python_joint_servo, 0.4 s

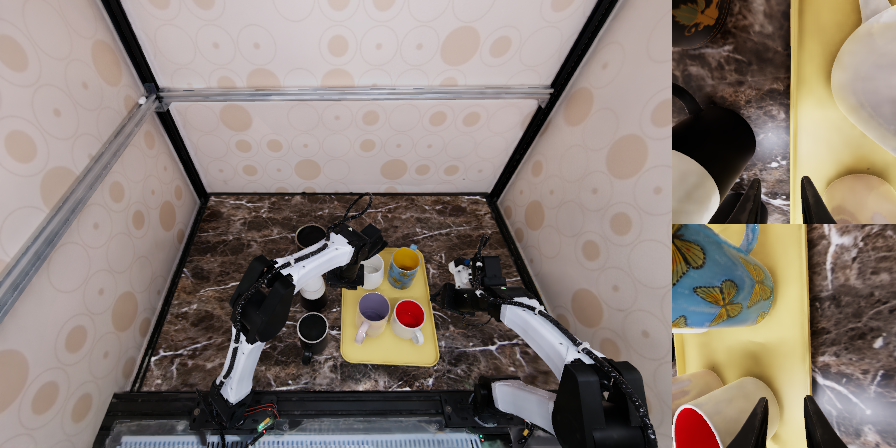R joints 2 68 35 -30 -22 18, 260 -233 77, 40 39 -83, -8 -89 -46, 27. L joints -45 120 100 -69 -8 -41, 306 38 78, 11 9 -99, -6 -99 -10, 27. Camera -126 63 880, 64 -1 -77, -1 -100 1
right.servo_j([0.035, 1.180, 0.610, -0.528, -0.379, 0.310])
right.gripper.move(0.027)
left.servo_j([-0.784, 2.099, 1.738, -1.203, -0.147, -0.712])
left.gripper.move(0.027)

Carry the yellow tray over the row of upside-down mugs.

right.servo_j([0.030, 1.276, 0.481, -0.269, -0.379, 0.292])
right.gripper.move(0.026)
left.servo_j([-0.783, 2.135, 1.625, -1.034, -0.147, -0.720])
